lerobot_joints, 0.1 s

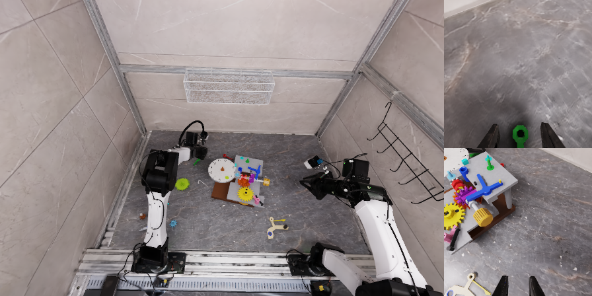R joints -12 56 52 -51 -34 -39, 258 -264 222, 58 45 -67, 61 -79 1, 20. L joints -9 129 86 -5 11 13, 558 180 33, 62 -30 -73, -45 -89 -1, 39. Camera -119 83 849, 65 -1 -76, 1 -100 3
{"right_j1.pos": -11.6, "right_j2.pos": 56.0, "right_j3.pos": 52.1, "right_j4.pos": -51.0, "right_j5.pos": -33.8, "right_j6.pos": -39.0, "right_grip.pos": 22, "left_j1.pos": -8.7, "left_j2.pos": 129.2, "left_j3.pos": 85.8, "left_j4.pos": -4.7, "left_j5.pos": 11.4, "left_j6.pos": 13.3, "left_grip.pos": 42}

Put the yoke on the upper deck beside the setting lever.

{"right_j1.pos": -11.6, "right_j2.pos": 56.0, "right_j3.pos": 52.1, "right_j4.pos": -51.0, "right_j5.pos": -33.8, "right_j6.pos": -39.0, "right_grip.pos": 21, "left_j1.pos": -8.8, "left_j2.pos": 130.4, "left_j3.pos": 85.9, "left_j4.pos": -4.6, "left_j5.pos": 11.4, "left_j6.pos": 13.8, "left_grip.pos": 42}
